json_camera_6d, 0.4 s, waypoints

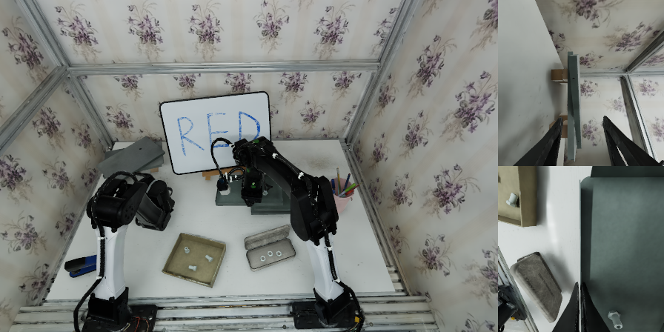R 0 128 879, -12 73 67, 4 -67 74, 2. L -433 51 983, -75 -49 44, 0 -67 -75, 50. Camera 863, 0 -65 -76
{"right": {"position": [0.000, 0.128, 0.879], "rotation": [-0.992, -0.116, -0.055, 0.037, -0.671, 0.740], "gripper": 0.002}, "left": {"position": [-0.433, 0.051, 0.983], "rotation": [-0.656, 0.562, -0.504, 0.002, -0.666, -0.746], "gripper": 0.050}}

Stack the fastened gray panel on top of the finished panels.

{"right": {"position": [0.104, 0.115, 0.899], "rotation": [-0.986, -0.084, -0.147, -0.030, -0.766, 0.642], "gripper": 0.000}, "left": {"position": [-0.433, 0.051, 0.983], "rotation": [-0.656, 0.563, -0.503, 0.002, -0.665, -0.747], "gripper": 0.051}}
